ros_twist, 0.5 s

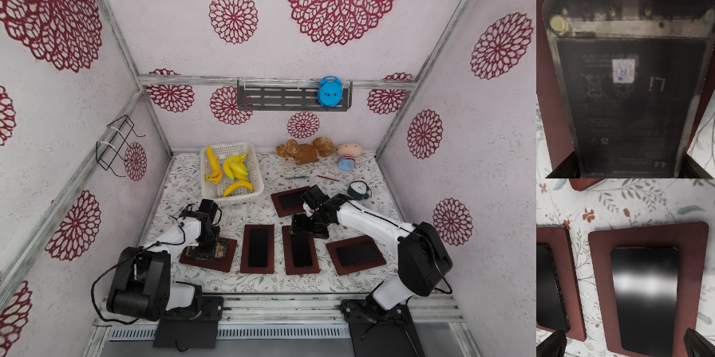R 247 -77 89, 7 31 -95, -2 -95 -31, 91. L 202 274 37, 7 -2 -100, 100 -5 7, 73. Camera -135 67 876, 64 -1 -77, 1 -100 2

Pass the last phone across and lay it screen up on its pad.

right_twist: {linear: {x: 0.077, y: -0.001, z: 0.057}, angular: {x: 0.73, y: -0.06, z: -0.14}}
right_gripper: {position: 0.092}
left_twist: {linear: {x: 0.024, y: -0.055, z: 0.085}, angular: {x: -0.19, y: -0.37, z: -0.12}}
left_gripper: {position: 0.032}
